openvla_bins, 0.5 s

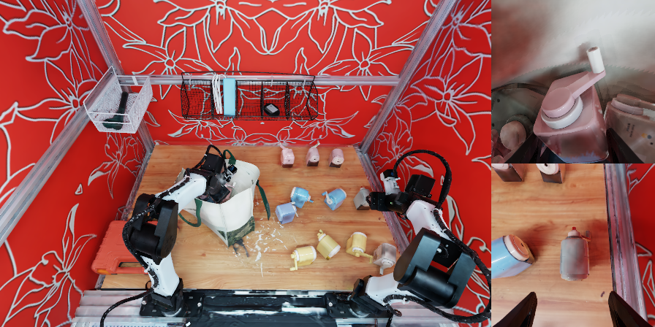R 512 138 877, -2 3 100, 100 1 1, 70. L -112 117 952, 11 29 95, 71 64 -28, 61. Camera 880, 0 -65 -76

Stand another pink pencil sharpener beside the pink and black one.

128 128 128 128 128 128 196 128 121 117 128 128 128 57
